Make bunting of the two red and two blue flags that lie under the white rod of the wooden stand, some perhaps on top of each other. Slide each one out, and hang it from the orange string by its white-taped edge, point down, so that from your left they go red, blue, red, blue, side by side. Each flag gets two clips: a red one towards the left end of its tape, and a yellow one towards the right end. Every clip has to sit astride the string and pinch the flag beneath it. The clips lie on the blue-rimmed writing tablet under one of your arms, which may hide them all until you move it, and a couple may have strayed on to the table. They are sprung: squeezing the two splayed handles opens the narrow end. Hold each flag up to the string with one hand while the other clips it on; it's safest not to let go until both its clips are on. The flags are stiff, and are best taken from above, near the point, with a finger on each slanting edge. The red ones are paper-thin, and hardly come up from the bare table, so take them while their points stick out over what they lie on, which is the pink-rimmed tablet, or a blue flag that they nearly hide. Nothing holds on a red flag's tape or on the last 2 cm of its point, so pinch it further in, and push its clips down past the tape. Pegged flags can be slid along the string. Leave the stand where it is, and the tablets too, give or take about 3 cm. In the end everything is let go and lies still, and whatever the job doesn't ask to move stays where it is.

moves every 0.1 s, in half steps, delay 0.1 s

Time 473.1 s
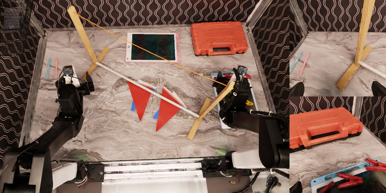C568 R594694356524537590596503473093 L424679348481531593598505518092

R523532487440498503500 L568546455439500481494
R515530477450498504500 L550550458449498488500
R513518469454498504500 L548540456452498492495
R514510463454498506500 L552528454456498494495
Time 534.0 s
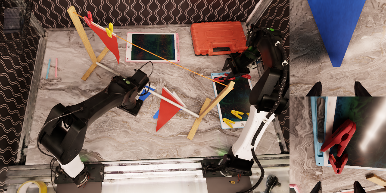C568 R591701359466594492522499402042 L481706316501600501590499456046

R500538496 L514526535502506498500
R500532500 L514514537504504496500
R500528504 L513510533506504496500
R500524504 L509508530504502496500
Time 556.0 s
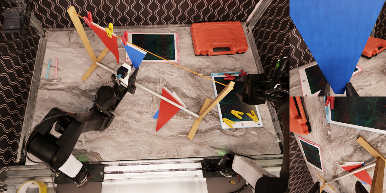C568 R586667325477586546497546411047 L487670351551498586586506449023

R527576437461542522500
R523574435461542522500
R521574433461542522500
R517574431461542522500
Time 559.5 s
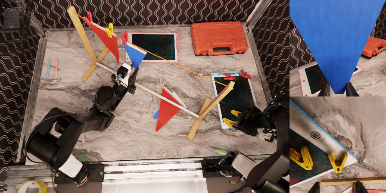C568 R595701302472594520441499420047 L487670351551498586586506449023

R506530508
R509524512506494496500
R509522514506494496500
R508524510504496496500
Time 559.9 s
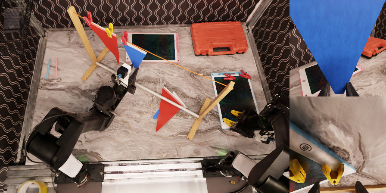C568 R594706301471594519441498419047 L487670351551498586586506449023

R506520510504496498500
R508518510504496498500
R508518510504496498500
R506520508504496498500
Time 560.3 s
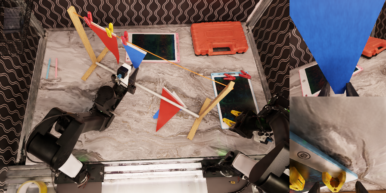C568 R594709301471594519441498419047 L487670351551498586586506449023

R504522508504496498500
R506516508504496498500
R506510508504496498500
R506504510504496498500
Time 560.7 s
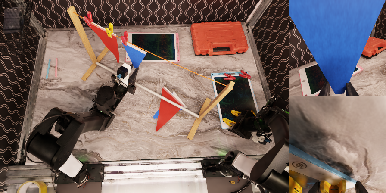C568 R594711301471594519441498419047 L487670351551498586586506449023

R504504508
R504504506
R504504506
R502504504
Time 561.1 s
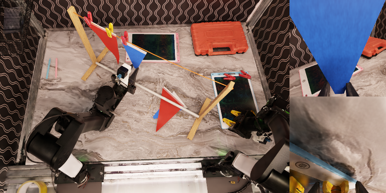C568 R595712302472594520442499419047 L487670351551498586586506449023

R502502504
hold
hold
hold
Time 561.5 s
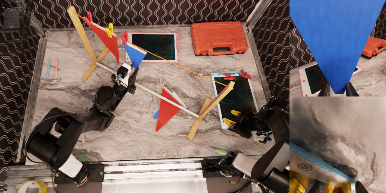C568 R595712302472594520443500418047 L487670351551498586586506449023

hold
R500498500500500500460
R500498500500500500460
R500500500500500500480
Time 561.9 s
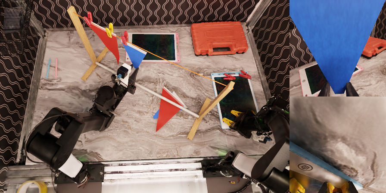C568 R595712302472594520443500418014 L487670351551498586586506449023

R500498500500500500493
R500498500500500500493
R500500500500500500493
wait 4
R500458504502496498490
R498418510504490498490
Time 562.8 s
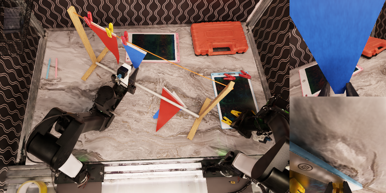C568 R595712302472594520443500418014 L487670351551499586586506449023

R497394528512478493490
R490394538518468491490
R476412533516458491490
R473420531516456491490
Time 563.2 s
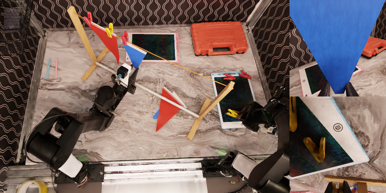C568 R595696309475594525454511412014 L487670351551499586586506449023

R474416537521454489490
R476412541527454487490
R474408543529454487490
R470408543529452487490
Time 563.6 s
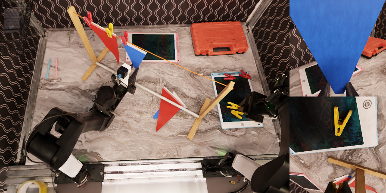C568 R592683315475592529477523406014 L487670351551499586586506449023

R466408541531452485490
R466408541531454485490
R464412538531454485490
R462410540531454485490
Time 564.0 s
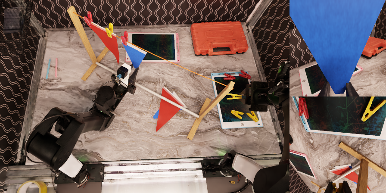C568 R588671321475590535498536407014 L487670351551499586586506449023

R460414540533454485490
R460416540531454485490
R458420538531454485490
R456418538533454485490
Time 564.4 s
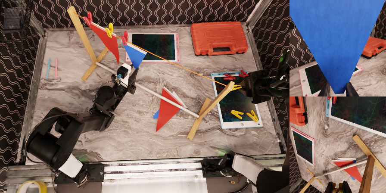C568 R583658326474587542522548415014 L487670351551499586586506449023

R454420536535454486490
R452420536535454486490
R450420536537454486490
R446420536537454486490
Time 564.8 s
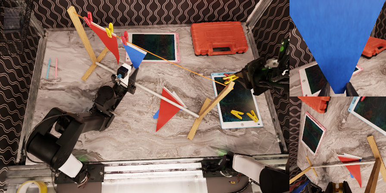C568 R575646332470582549547558433014 L487670351551499586586506449023

R444422534537454486490
R443422531537454484490
R443424531539454484490
R441426529539454486490
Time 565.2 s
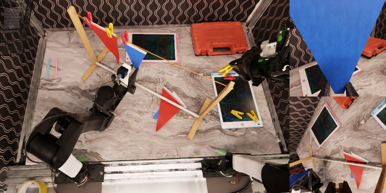C568 R568636335465577554562562452014 L487670351551499586586506449023

R441430529541456486490
R437428529541456486490
R433428529543456486490
R431424531547454486490
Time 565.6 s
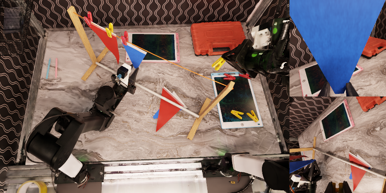C568 R559629337459572556575561476014 L487670351551499586586506449023

R431428531549456486490
R429428531549456488490
R427428529549456488490
R425426529550456490490
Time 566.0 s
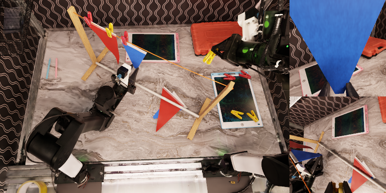C568 R549622339452566557582557503014 L487670351551499586586506449023

R421428524550456490490
R419430522552456490490
R415430520552456492490
R413432518552456492490
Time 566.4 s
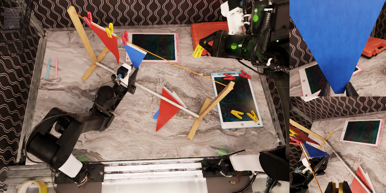C568 R536615341443559557582547534014 L487670351551499586586506449023

R411434516554456494490
R411434514554456494490
R409436510554456496490
R407434510556458499490
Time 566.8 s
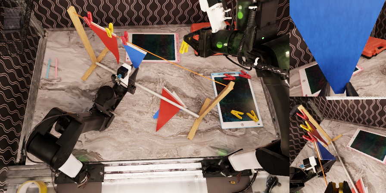C568 R524611342435553554574533558014 L487670351551499586586506449023

R406438506556458499490
R404438504558458499490
R408444504556460501490
R414450504554464502490
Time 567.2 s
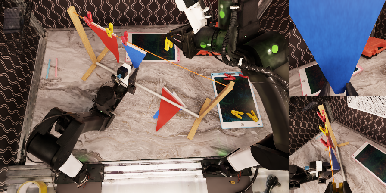C568 R513609341428548550564518575014 L487670351551499586586506449023

R426468509544472506490
R433484513536478508490
R445504518526486507490
R455508516520490509490
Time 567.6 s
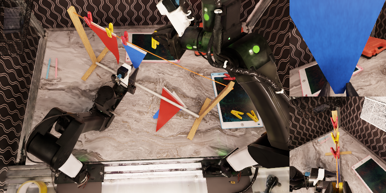C568 R503610342422542547554505584014 L487670351551499586586506449023

R463500516518494511490
R473484511517496513490
R476472509517496513490
R478470507517496513490
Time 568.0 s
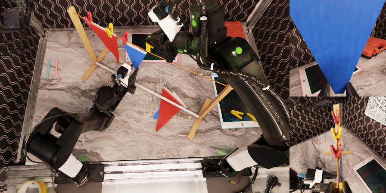C568 R499617344422543545552504586014 L487670351551499586586506449023

R480472505515496513490
R480482505514498511490
R480482505514498511490
R480480503514498511490
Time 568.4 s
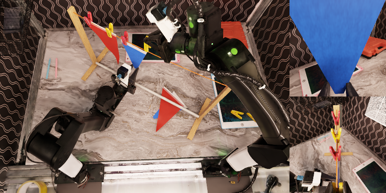C568 R498619345421542545551503586014 L487670351551499586586506449023

R484474503514498511490
R486470503514498511490
R488466501514498511490
R488466501512498511490
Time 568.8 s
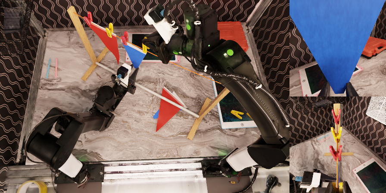C568 R497620345421541545551503586014 L487670351551499586586506449023

R490468500512498511490
R490468500512498511490
R490470500512498511490
R492470498510498508490
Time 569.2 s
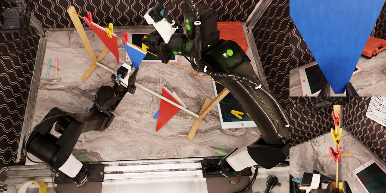C568 R496620346421540546551502586014 L487670351551499586586506449023

R494472498508500508490
R498478496506500506490
R500482496
R504490496
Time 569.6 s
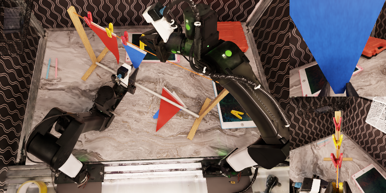C568 R495617346419536547550500587014 L487670351551499586586506449023

R502496498
hold
R500506500
R500506500
